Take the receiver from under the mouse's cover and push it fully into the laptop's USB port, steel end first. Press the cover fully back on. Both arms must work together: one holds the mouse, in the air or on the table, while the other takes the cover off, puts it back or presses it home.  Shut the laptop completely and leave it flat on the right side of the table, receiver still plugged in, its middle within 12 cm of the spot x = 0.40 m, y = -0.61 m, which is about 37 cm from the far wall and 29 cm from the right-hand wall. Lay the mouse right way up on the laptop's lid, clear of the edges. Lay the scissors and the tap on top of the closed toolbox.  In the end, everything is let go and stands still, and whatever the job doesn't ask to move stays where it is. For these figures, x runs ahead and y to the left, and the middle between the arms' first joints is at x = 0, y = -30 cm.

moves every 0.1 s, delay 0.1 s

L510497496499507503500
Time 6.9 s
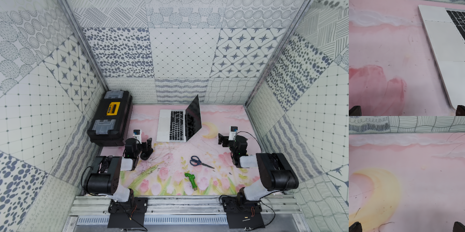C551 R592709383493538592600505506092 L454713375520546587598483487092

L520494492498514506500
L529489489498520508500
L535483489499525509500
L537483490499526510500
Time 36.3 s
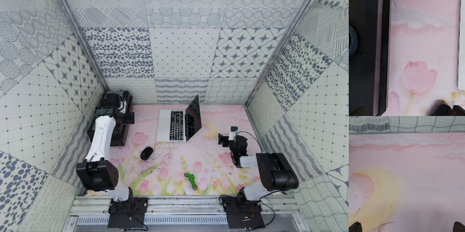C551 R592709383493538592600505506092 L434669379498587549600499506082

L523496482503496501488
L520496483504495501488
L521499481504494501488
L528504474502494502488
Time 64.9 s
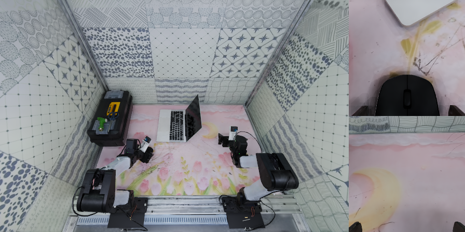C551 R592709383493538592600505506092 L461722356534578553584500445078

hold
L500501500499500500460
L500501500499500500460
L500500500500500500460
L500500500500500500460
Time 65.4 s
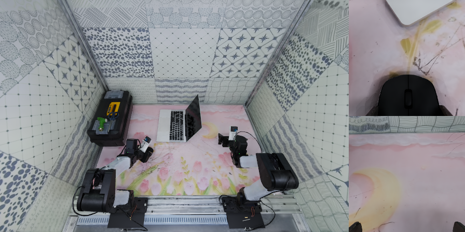C551 R592709383493538592600505506092 L461722356534578553584500445056

L500500500500500500460
L500500500500500500460
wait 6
R496498496500499499500 L500492500
R493497492 L500484500
R486494484499497497460 L500471500
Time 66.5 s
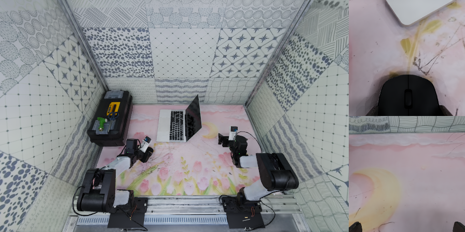C551 R592708383493538592600505506092 L461722355534578552584500445056

R480493477499496495460 L500460502
R476493471498495493460 L505458502497498498490
R475495467497495492473 L509463499492496497490
R483500472496497492483 L509476495490496497490
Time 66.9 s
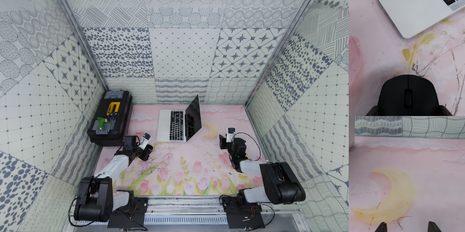C551 R584703377487536592599502513036 L462713356535578552584499445056

R484502471495497492500 L509482492486494497490
R483504469494497491500 L511484490483491496490
R485506472494497491500 L510485493485492497490
R484504471494497491500 L511485493484491496490
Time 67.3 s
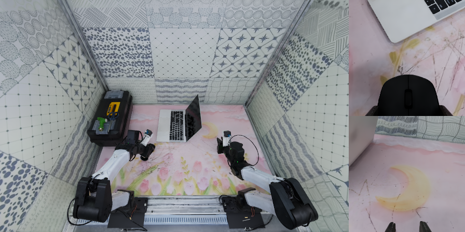C551 R575699368482536592598497520026 L467707355537583542585488449056

R485507469493498490500 L511486492481490496490
R486507472494498490500 L510487493483491496490
R487505472495499490500 L512486493483490496490
R487506471494499489500 L513487490481490495490
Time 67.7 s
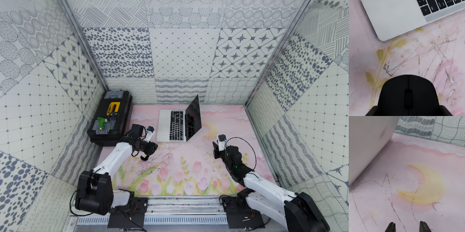C551 R567696360478538590596492527026 L471703354538587532588477458056

R489504475495499490500 L512489490484492495490
R488498476496500491500 L514489490483491494490
R486494477497500491500 L516489488481491494490
R487492481498500493500 L516489491483493494490
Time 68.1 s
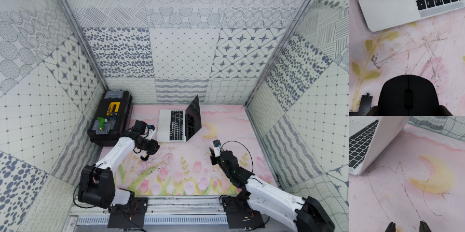C551 R560697351475543587593484534026 L474702352539590521590467470056

R487490481499500493500 L517490491482492494490
R485491480499500492500 L518492488480491493490
R488492484500501493500 L515493489483493494490
R485492484500500492500 L517493489482492493490
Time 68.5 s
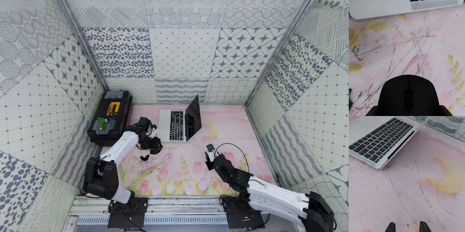C551 R551694343471546584588478542026 L479701351543590508590459483056

R484494483499500491500 L519492488480491493490
R487494487500500493500 L516491490484493494490
R484492486500499493500 L518491489482492493490
R483493484500499491500 L519491488480491493490
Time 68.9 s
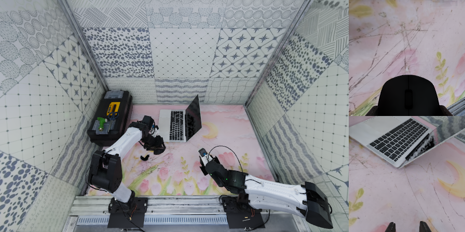C551 R544693337470549582584472548026 L484701350547588498588453497056

R485492488501499493500 L516492490483493494490
R483491486501498493500 L518492489481492493490
R482493485501498491500 L519491488479491492490
R485493488501499493500 L516490490483493494490
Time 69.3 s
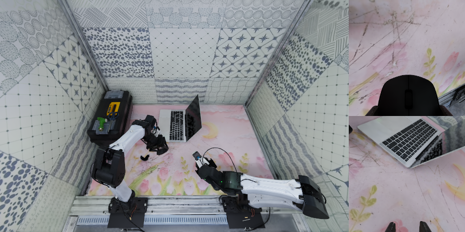C551 R537692332468552580578467553026 L489701349553584488585448511056

R482492486500498493500 L518490489481493493490
R482492485501498491500 L520489487479492493490
R485493488501498492500 L516490489482493494490
R483494487501497492500 L518490488480492493490
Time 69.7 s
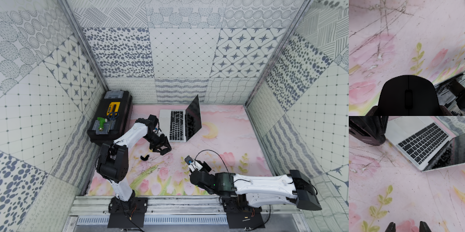C551 R528690326466555577572463559026 L494701347558579480581446525056

R486495489501498492500 L518489487479492493490
R487494491501499493500 L516489489481493493490
R486494494502499494500 L519489488479492493490
R489495497502499494500 L520488488478491493490
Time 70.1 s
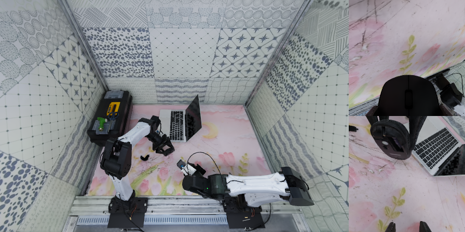C551 R521689321465557574566459563026 L498701346564572472576447538056

R491496499502500495500 L517488490481493494490
R493496502502500496500 L517488490481493493490
R495497505502500496500 L515487491481493493490
R495497506502500496500 L515488491481493494490
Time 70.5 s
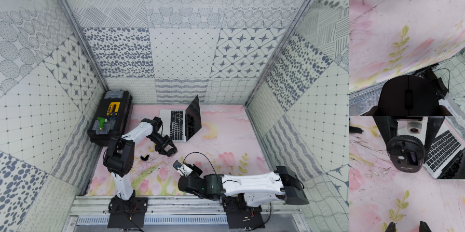C551 R517688321466558574565458564026 L503700344569564467570450551056

R495497506502500497500 L513489491484495495490
R495497507 L510489493488496496490
R494497508 L507488495492497496490
R493497509 L504489496494498497490
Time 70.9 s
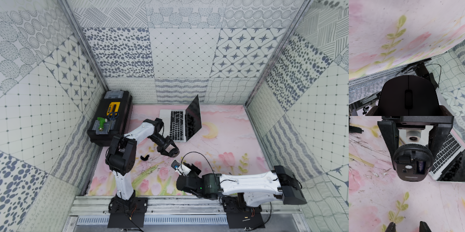C551 R516689322466558574563456564026 L506700343573558464566454559056

R492496508 L503491496495499498490
R493496506 L503491496495499498490
R495496504 L502491496495499498490
R496497503 L502492496495500498490
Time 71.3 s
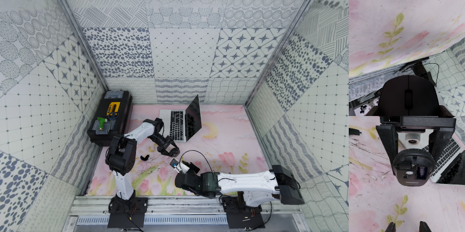C551 R515689323467558574563456563026 L506699343574556463565454560056

R497497503 L501494496496500499490
R498497502 L500497497
R498497502 L500500497
R499498502
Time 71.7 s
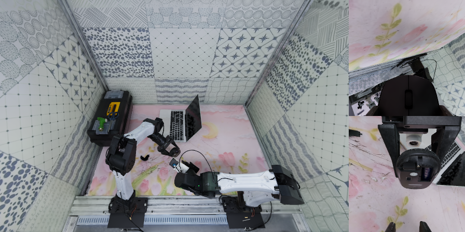C551 R514688324466558574563456563026 L507697342575554462564455562056

hold
hold
hold
hold
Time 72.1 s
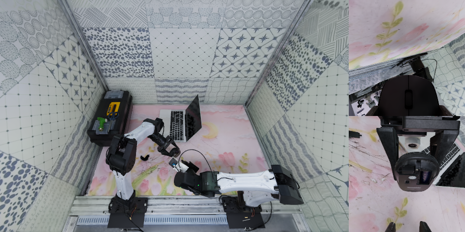C551 R514688324466558574563455563026 L507697342575554461564455562056

hold
R495500506500501500500
R491501510499501501500
R488501513
R490500508499500503500
R489498506499500503500
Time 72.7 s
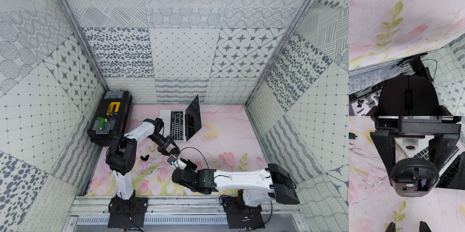C551 R512689327469559575564455562026 L507697342575554461564455562056

R489498505499500504500
R489498506499500504500
R491499506499500503500
R490499506500500503500
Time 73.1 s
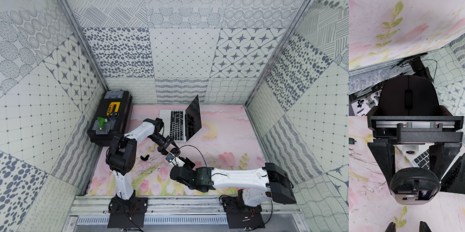C551 R510688330468559575565456562026 L507697342575554461564455562056

R489498506500500504500
R491499504500499503500
R493499502499499503500
R495498500
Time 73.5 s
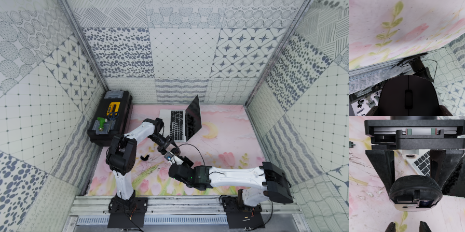C551 R508689331468558575566457562026 L507697342575554461564455562056

R495498500
R496498500
R496498500
R497498500
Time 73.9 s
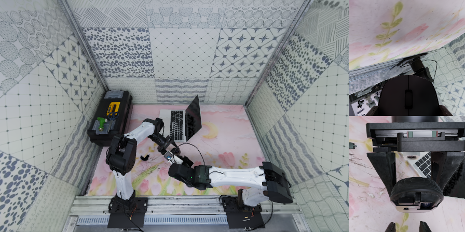C551 R507689331467559574566458562026 L507697342575554461564455562056

R498499500
hold
hold
hold
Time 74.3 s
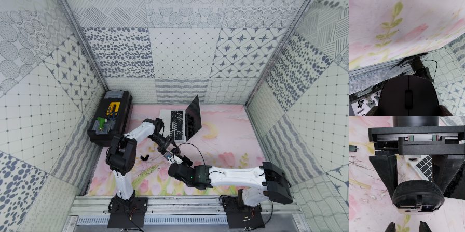C551 R507688331466558574566459563026 L507697342575554461564455562056

hold
R497500503
R494500506
R494500506
R494500506
R494500505
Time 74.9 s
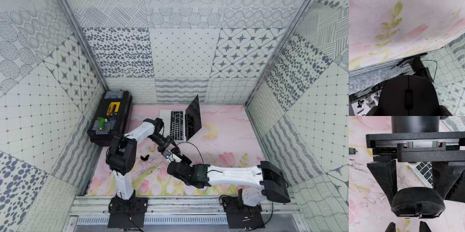C551 R505688333467558574567459562026 L507697342575554461564455562056

R495500505
R494500505
R495501505
R495501504
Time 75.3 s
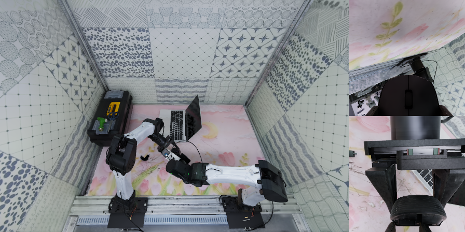C551 R504688335467558574567459562026 L507697342575554461564455562056

R497501502
hold
hold
hold
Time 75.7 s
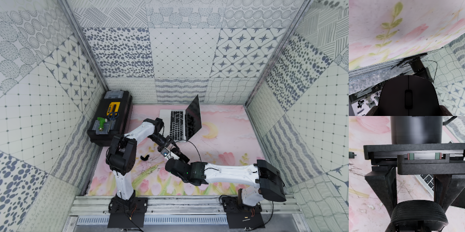C551 R503688336467558574566459562026 L507697342575554462564455562056

R499500500500500500494
R499500501500500500494
R498499500500500500488
R498499500501499500489
R498499500500500501490 L501498499
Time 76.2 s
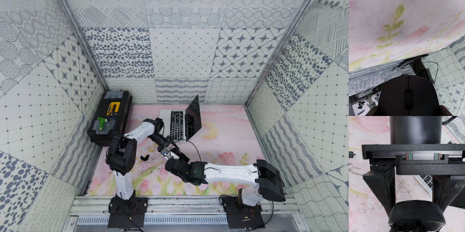C551 R503689336467559574566458563016 L507698342574555462565455562056

R500498501501500501492 L500498499
R500498501501501501495 L500498499
R499498501501500501495 L500498499
R499498501501500501504 L500498499
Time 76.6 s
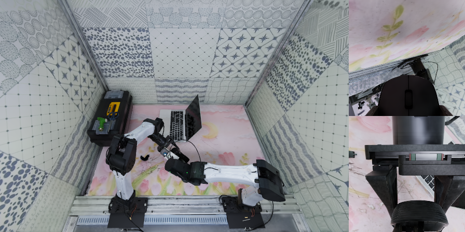C551 R503689336467559574566458563013 L507698342574555462565455562056

R499498502 L500498499
R503498497
R507498492
R508499493
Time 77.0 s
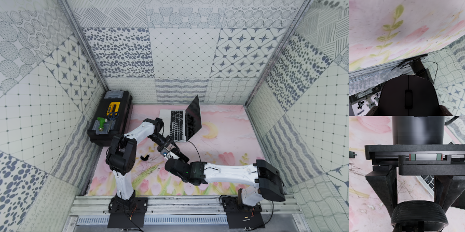C551 R502689336467559574566458563013 L507698342575555462564456562056

R511499491
R514500489
R516501488
R515502489 L501502503
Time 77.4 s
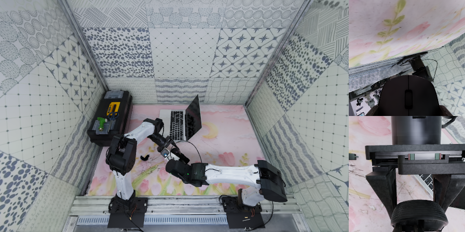C551 R503688335465557574566459563013 L507697341575553460564457563056

R516503489 L500502504503500500490
R517503488499501497500 L499503505503500501490
R518503486499501497500 L499503505503500501490
R519503485499501497500 L499503505503500501490
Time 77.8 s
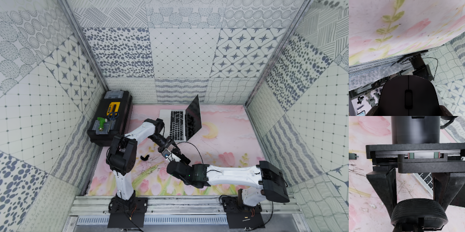C551 R504687333465556575567459562013 L508697340575552459564457563056

R517503488498501497500 L498503505503500501490
R514503492498501497500 L498503504
R513504494498501497500 L498502502
R513505495499501497500
